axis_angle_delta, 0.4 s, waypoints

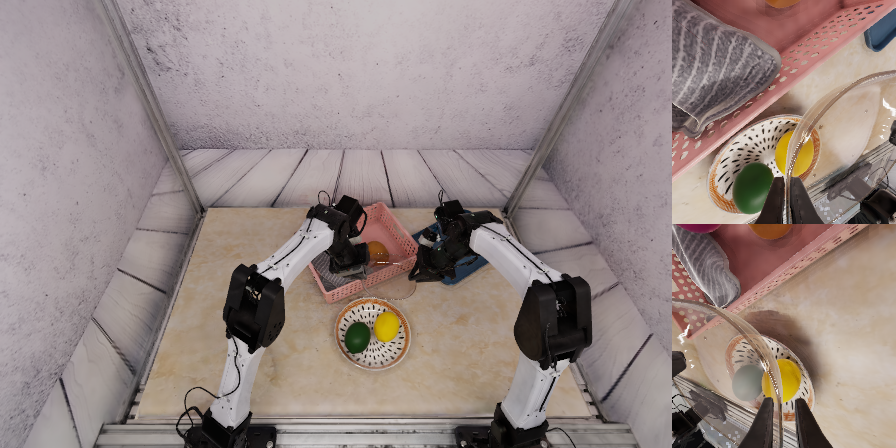R 359 -146 150, 2 47 -88, -8 -88 -47, 15. L 365 -1 149, -5 -47 -88, -5 -88 47, 2. Camera -130 72 907, 67 0 -74, 0 -100 0

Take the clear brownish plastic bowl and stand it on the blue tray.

right position: 0.0 0.0 0.0; rotation: 0.95 -0.32 -0.01 0.2; gripper: 0.0
left rotation: 0.34 0.25 0.91 0.1; gripper: 0.0
